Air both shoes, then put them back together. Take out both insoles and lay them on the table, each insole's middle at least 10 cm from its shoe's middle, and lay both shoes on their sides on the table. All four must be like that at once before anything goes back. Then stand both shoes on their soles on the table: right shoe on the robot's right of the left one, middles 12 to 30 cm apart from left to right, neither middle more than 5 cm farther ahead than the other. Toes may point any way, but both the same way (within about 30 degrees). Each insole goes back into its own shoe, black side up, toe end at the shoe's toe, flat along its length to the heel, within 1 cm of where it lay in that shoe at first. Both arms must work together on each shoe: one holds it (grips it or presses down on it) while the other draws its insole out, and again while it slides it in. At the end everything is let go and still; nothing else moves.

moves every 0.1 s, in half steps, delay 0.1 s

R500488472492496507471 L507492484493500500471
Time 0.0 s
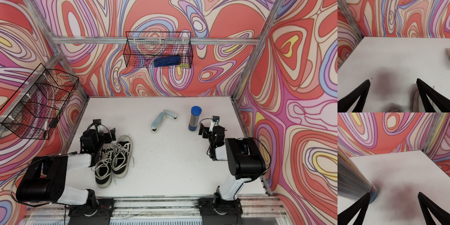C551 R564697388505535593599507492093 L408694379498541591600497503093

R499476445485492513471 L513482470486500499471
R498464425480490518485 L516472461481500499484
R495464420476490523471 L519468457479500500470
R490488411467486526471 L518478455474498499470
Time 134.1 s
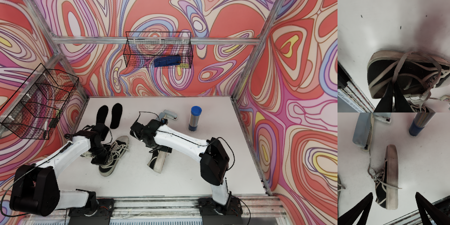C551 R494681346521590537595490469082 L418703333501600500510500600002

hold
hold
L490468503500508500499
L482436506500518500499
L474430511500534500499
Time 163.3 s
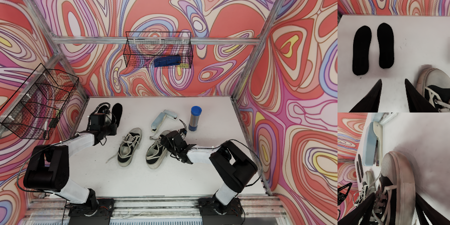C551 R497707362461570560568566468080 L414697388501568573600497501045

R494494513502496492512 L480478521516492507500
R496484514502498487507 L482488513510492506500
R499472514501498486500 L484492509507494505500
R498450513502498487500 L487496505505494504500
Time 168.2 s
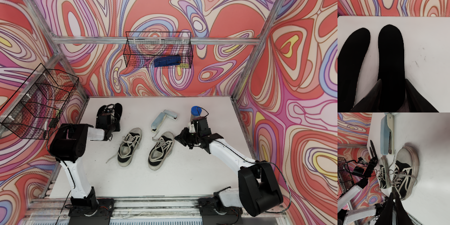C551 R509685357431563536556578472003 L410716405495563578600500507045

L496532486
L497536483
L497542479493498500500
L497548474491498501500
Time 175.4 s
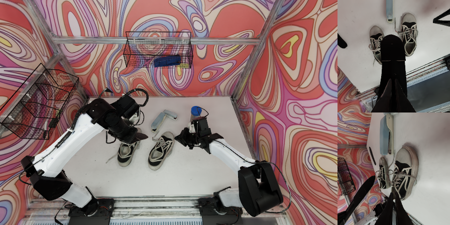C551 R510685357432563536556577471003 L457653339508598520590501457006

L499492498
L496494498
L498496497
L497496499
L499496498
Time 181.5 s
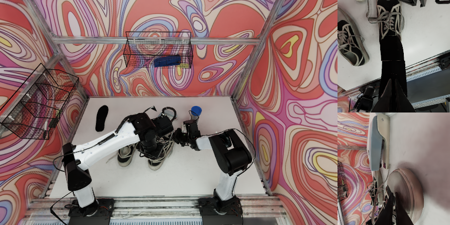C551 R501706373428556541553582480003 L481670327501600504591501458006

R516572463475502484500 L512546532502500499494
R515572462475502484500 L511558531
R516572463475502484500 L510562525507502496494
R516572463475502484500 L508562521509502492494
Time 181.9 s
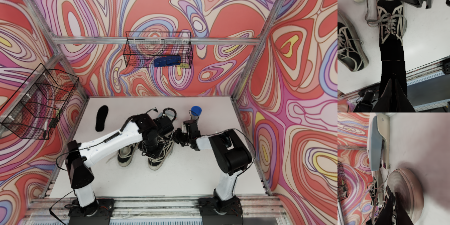C551 R501706373428556541553582480003 L481679331499600502591502458006

R516572463475502484500 L512562530513500490494
R515572462475502484500 L518552543520498486494
R515572462475502484500 L526540554522498485494
R516572463475502484500 L526540550520500486494
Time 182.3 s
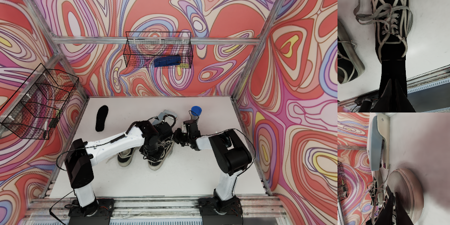C551 R501706373428556541553582480003 L482691333501600504591501458006

R516572463475502484500 L525542548517500490494
R516572463475502484500 L521554545515500494494
R516572463475502484500 L519562542511500496494
R515572462475502484500 L517568538510500497494
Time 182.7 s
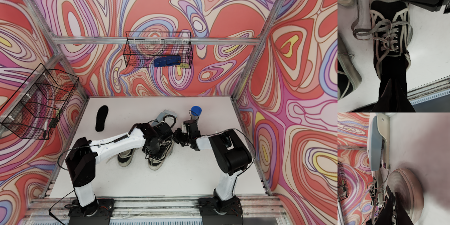C551 R501706373428556541553582480003 L484698339505599510591500458006

R516572463475502484500 L514562533510500497494
R515572462475502484500 L515558530508500498494
R515572462475502484500 L510538522506500499494
R515572462475502484500 L509522516
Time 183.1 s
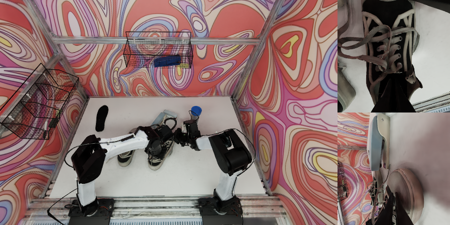C551 R501706373428556541553583481003 L486707343506599512591500458006

R515572462475502484500 L506510510
R516572463475502484500 L506506510506500499494
R515572462475502484500 L506506510506500499526
R515572462475502484500 L506504510506500499526
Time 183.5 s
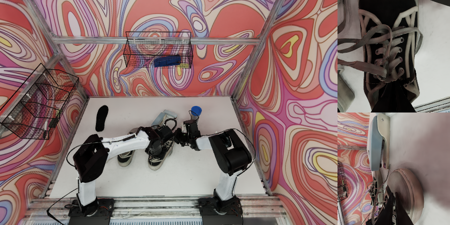C551 R501706373428556541553583481003 L486707343506599512591500458011

R515572462475502484500 L505504509506500499520
R515572462475502484500 L499504503
R515572462474502483500 L497504502
R516572463475502484500 L495502503
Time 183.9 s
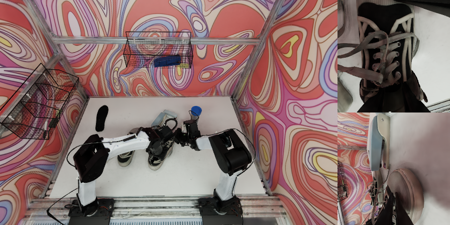C551 R501706373428556541553583481003 L487708344508599514591499458031

R515572462475502484500 L492506498492498507509
R515572462475502484500 L488510495483498510509
R515572462474502483500 L484514493474498515514
R515572462474502483500 L479518491469498518510
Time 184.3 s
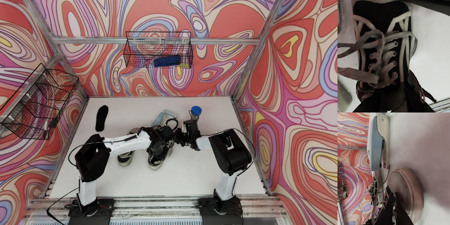C551 R501706373428556541553583481003 L488708343505599510590500457041

R515572462475502484500 L480530489473498513496
R515572462475502484500 L484546488481500507493
R515572462474502483500 L484548488489500504500
R515572462474502483500 L483542494493498504500
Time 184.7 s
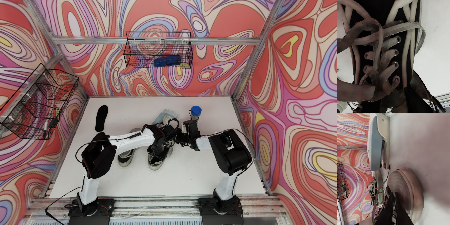C551 R501707373428556541553583481003 L487709341501600502590500457038

R515570462474502483500 L483544494493498504500
R515570462474502483500 L486544496493498504500
R515570462474502483500 L490544499495498503500
R515570462474502483500 L489548497495498503500
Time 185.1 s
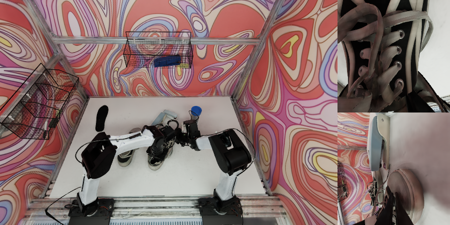C551 R501707373428556541553583481003 L486711341500600501590500457038

R515570462474502483500 L489548497495498503500
R515570462474502483500 L489546497493498504500
R516570461474502483500 L490526499493498504500
R516570461474502483500 L491508501493498504500
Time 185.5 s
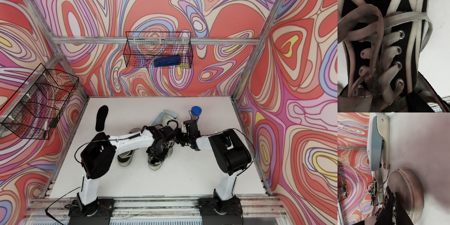C551 R501707373428556541553583481003 L486711341501600502591500458038

R516570461474502483500 L492480502497498502500
R516570461474502483500 L493454504500498500500
R516572461474502483500 L493422504513498495491
R516572461474502483500 L498392504527500487491
R516572461474502483500 L501366495537500481495
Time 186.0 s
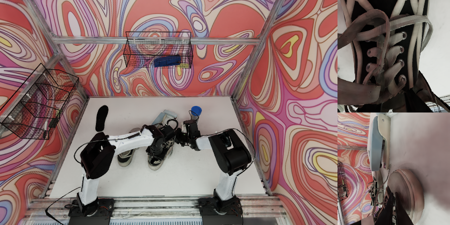C551 R501706373428556541553583481003 L485707342501600506591502458030

R516572461474502483500 L503354485542498476500
R516572461474502483500 L502396480528498484500
R516572461474502483500 L498444485514496492500
R516572461474502483500 L493480492503494498500
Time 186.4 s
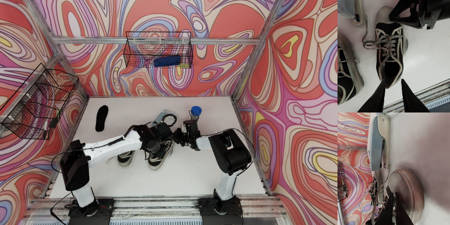C551 R501706373428556541553583481003 L486690341511596524590501456030

R516572461474502483500 L492490493
R516572461474502483500 L493488492
R516572461474502483500 L498488492
R516572461474502483500 L498488492
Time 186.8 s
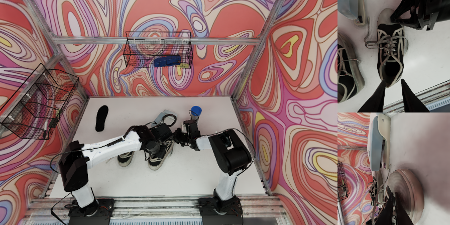C551 R501706373428556541553583481003 L486690341510596525591502458030

R516572461474502483500 L496488493
R516572461474502483500 L496488493
R516572461474502483500 L497488495
R516572461474502483500 L500492496
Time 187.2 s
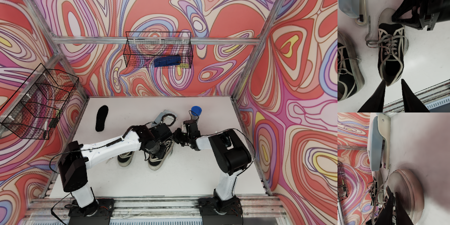C551 R501706373428556541553583481003 L485689340510596525591501459030

R516572461474502483500
R516572461474502483500
R516572461474502483500
R516572461474502483500
R514558464474502483500 L475498512503498498500
R510542469474502483500 L448494525510492497500
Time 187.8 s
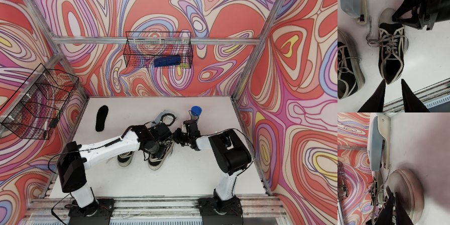C551 R501706373428556541553583481003 L485688340510596524591501459030

R507530473474502483500 L429492536514490496500
R507516475477502483500 L425488546519488496508
R504500479480502486500 L428488551521490497508
R500490484484500488500 L428492551521490500505
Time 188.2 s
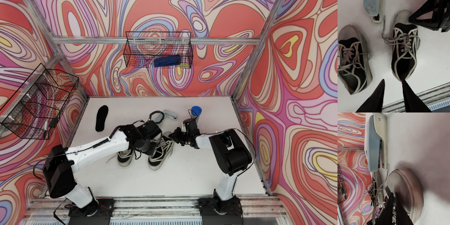C551 R502706373430561538556579475003 L472687344510595529594500467037

R499474482488500491500 L425492555523490500505
R497458483492498493500 L425490555523490500505
R498444485 L426490552523492500500
R496434489 L425490555524492502500
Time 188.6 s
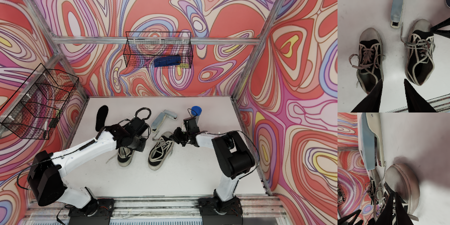C551 R503703370433566534559575469003 L459686350509592537597501475042

R495432487 L425490555524492502500
R494436485 L425490555524492502500
R474444487502496499500 L425492555524492502500
R453452490502494499500 L425492555524492502500
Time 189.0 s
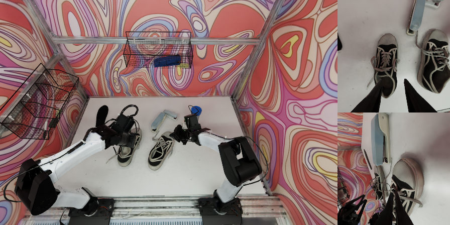C551 R502695368433566534559575470003 L445685356506589546598502483042

R441460490502492499500 L428494555524492502500
R427466494502492499500 L430496554523492500500
R420474498502492499500 L432498555523494500500
R410482501502492499500 L432500555525494499500
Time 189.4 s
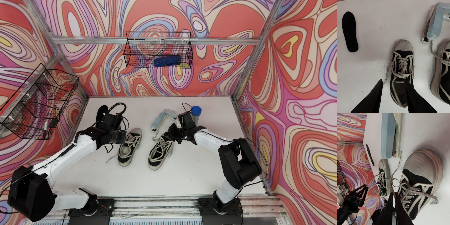C551 R491690366431565531560576475003 L432685362501585553600504492042

R409490502499492498500 L434502554525496499500
R410490501499492498500 L435502556524496498500
R410488504499492498500 L436500558526496497500
R409486502501492497500 L435502560527496498500
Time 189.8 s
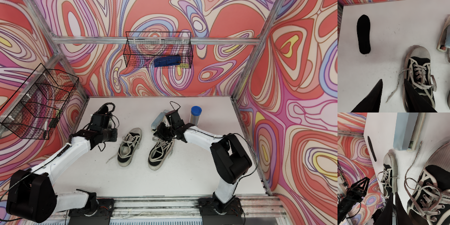C551 R477688366429565525562576479003 L418687368497580559600504500042

R408488500501492497500 L434508559525496499500
R408492497501490497500 L434512559525496499500
R439496498499494498500 L433516560525496499500
R468500500 L433518560523496500500
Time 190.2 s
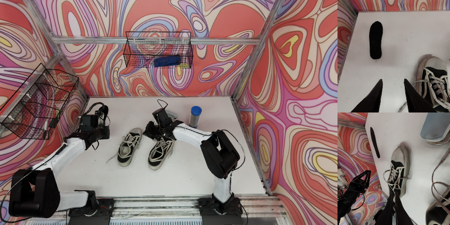C551 R462686365427565521563576483003 L406689374493575566600502508042

R492502502 L437512559523498500500
R495500503 L457504550522500501500
R494500506 L465504543520502502500
R494498506 L471504538517502502500
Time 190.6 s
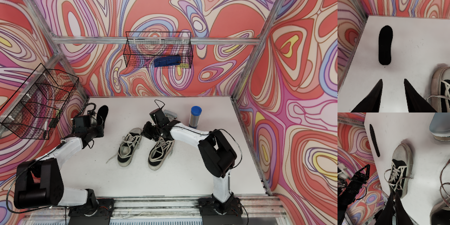C551 R462687365427566521563575482003 L397691379490570571599501513042

R493498504 L467508535514500501500
R494500501 L470510531513500502500
R496500500 L477508527513502502500
R496502498 L482506524511502503500
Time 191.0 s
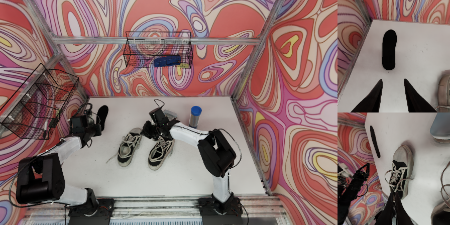C551 R462687366428566522563575482003 L392692382488567573599500516042

L483506523510502501500
L484508521508502502500
L482508522508502502500
L482508522508502502500
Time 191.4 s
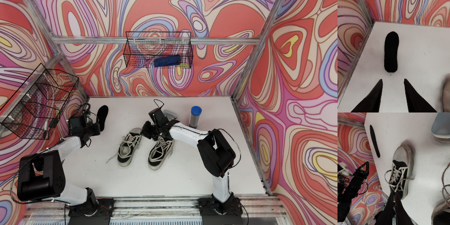C551 R461687366428566521563575482003 L389693383488566574599499517042

L488506519508502502500
L493504516506504503500
L497502515506504503500
L498504513506504503500
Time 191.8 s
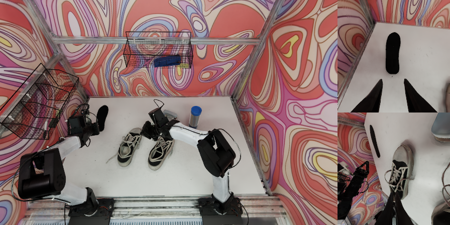C551 R461687366428566521563575482003 L388693384487565575598499517042

L498504513505504501500
L497506511504504502500
L498506508
L499504505
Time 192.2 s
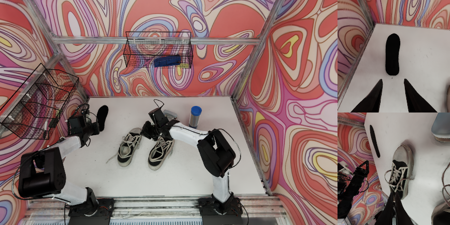C551 R461687366428566521563575482003 L388694385488564576599499516042

hold
hold
hold
hold
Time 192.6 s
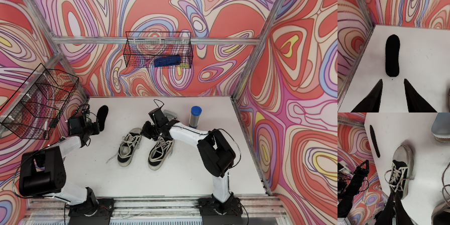C551 R461687366428566521563575482003 L388694386488563577599500515042

hold
L496522521
L493540543
L488552563500502500500
L489520557505502501500
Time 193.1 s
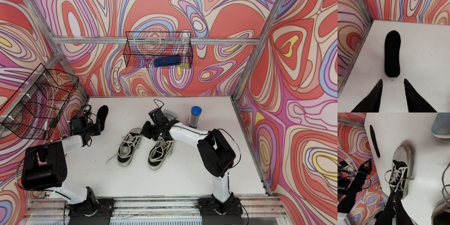C551 R461687366428566521563575482003 L387704389489567573599500515042

L490504566513502502500
L487504574515502503500
L488514571513502502500
L491526553508502502500
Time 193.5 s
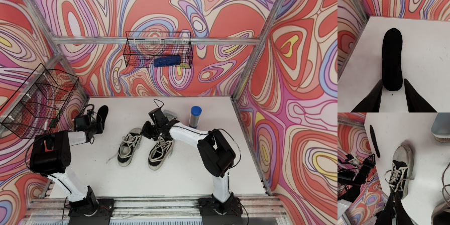C551 R461687366428566521563575482003 L386710397490566574599499514042

L495522540508500502500
L497514527511500503500
L498510517510500501500
L501506509510500501500
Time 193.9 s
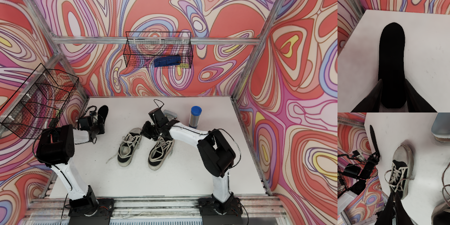C551 R461687366428566521563575482003 L385715400489565575599500514042

L502518496
L504526491
L505532488
L504532486
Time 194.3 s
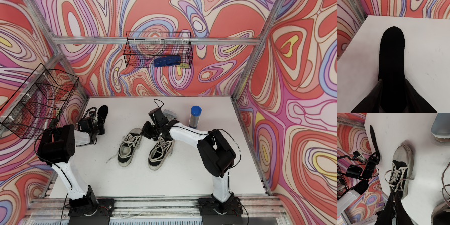C551 R461687366428566521563575482003 L385715400489560579599500514042

L504538484492500498500
L504544479489500497500
L505550476487500498500
L506552474486500496500
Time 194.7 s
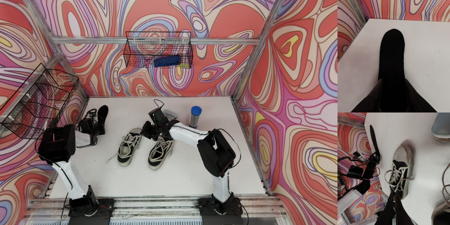C551 R461687366428566521563575482003 L385715401488557581599500514042

L506554471484500496484
L506558471482500497484
L508560470481500495473
L512564468479500496482
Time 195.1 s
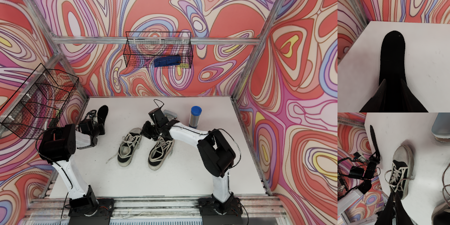C551 R461687366428566521563575482003 L384715401488554583599501514018

L512564465478500494481
L512564465476500495483
L511564466475500493483
L511566466474500494484
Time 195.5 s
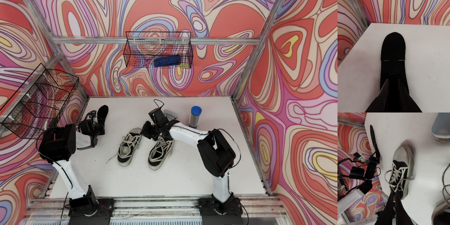C551 R461687366428566521563575482003 L385714402488551585599500514006

L510574462469500495494
L509572460469498495494
L510572462471498494494
L510572462471498494494
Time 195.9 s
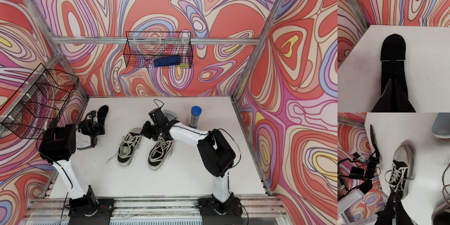C551 R461687366428566521563575482003 L385714402488552585599501513006

L509572460471498494494
L509572460471498494494
L510572462471498494494
L510572462470498492494
L509572460471498494494
L509572460471498494494
L510572462471498494494
L510528464469498495494
L509482467468498497494
L508440470470498501494
L503398482479496503494
L500364496491496508494
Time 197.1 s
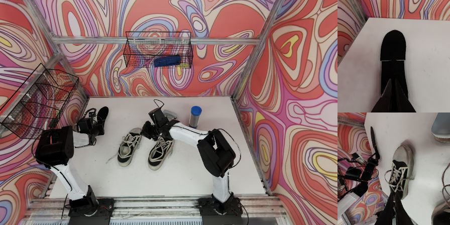C551 R461687366428566521563575482003 L385709398489561578599501513006

L501358495493498511494
L513380467484502509494
L524398445473506506494
L533416414465512504494
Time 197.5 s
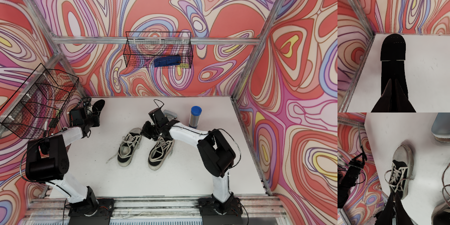C551 R461687366428566521563575482003 L386688397488562578599505512006

L543424394460516502494
L546440388459516501494
L547452392461516500494
L545460398462516499494
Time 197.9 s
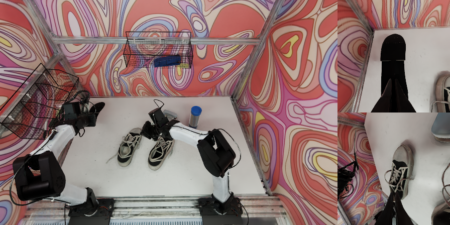C551 R461687366428566521563575482003 L391676384491573568600508505006

L545460398464516498494
L544452401467516498494
L544446401469516499494
L544446401471516498494
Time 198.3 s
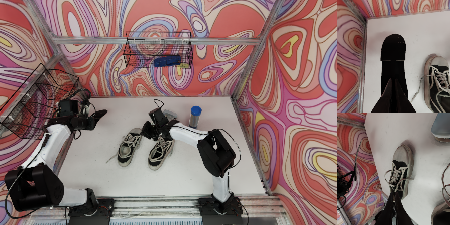C551 R461687366428566521563575482003 L396671372496583556600507497006

L544448396471516498494
L544450396470516496494
L543448394468516497494
L542448393468516497494
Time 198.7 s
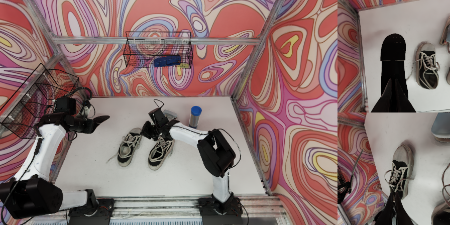C551 R461687366428566521563575482003 L401664361500589546599505489006

L541452395471516498494
L532464412476512498494
L528468420478510499494
L524470429480508498494
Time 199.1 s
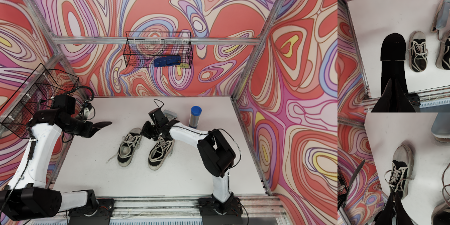C551 R461687366428566521563575482003 L406659351503593536598503482006

L522470434483508498494
L519472441486506499494
L517476446487506498494
L515476450490506499494
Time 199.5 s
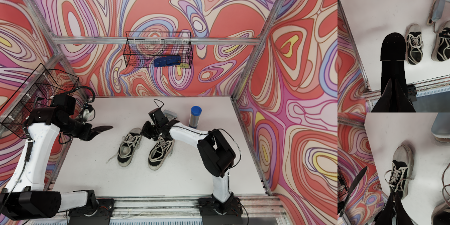C551 R461687366428566521563575482003 L408656345505595529598501479006

L513476455491504501494
L514476457493506500494
L513476458493504500494
L509478460493504500494
